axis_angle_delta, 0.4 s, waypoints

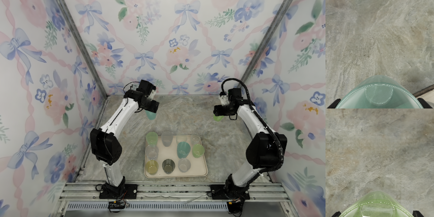R 433 -315 169, 50 5 -86, 9 -100 -1, 72. L 430 138 225, 49 -20 -85, -37 -93 0, 78. Camera -123 58 873, 64 1 -77, 1 -100 0

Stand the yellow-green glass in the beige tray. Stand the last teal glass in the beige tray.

right position: -14.7 8.0 2.5; rotation: 0.06 -0.14 0.99 20.5; gripper: 3.1
left position: -12.7 -5.4 3.0; rotation: -0.06 -0.09 -0.99 8.4; gripper: 3.7
